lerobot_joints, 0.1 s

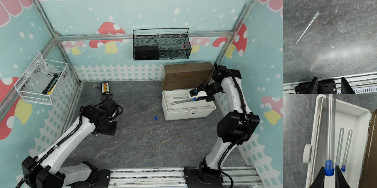R joints -11 109 112 -88 -26 -115, 373 -302 227, 16 41 -90, 95 18 25, 13. L joints -31 71 68 -78 -4 -20, 196 202 182, 15 -2 -99, -17 -99 -1, 38. Camera -108 29 884, 62 0 -78, -1 -100 -1
{"right_j1.pos": -10.5, "right_j2.pos": 108.5, "right_j3.pos": 111.6, "right_j4.pos": -88.3, "right_j5.pos": -26.4, "right_j6.pos": -114.6, "right_grip.pos": 15, "left_j1.pos": -31.1, "left_j2.pos": 71.4, "left_j3.pos": 67.9, "left_j4.pos": -78.0, "left_j5.pos": -3.8, "left_j6.pos": -19.8, "left_grip.pos": 42}

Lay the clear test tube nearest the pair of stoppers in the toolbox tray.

{"right_j1.pos": -11.8, "right_j2.pos": 116.2, "right_j3.pos": 116.9, "right_j4.pos": -89.7, "right_j5.pos": -25.2, "right_j6.pos": -112.4, "right_grip.pos": 0, "left_j1.pos": -31.1, "left_j2.pos": 71.4, "left_j3.pos": 67.9, "left_j4.pos": -78.0, "left_j5.pos": -3.8, "left_j6.pos": -19.8, "left_grip.pos": 42}
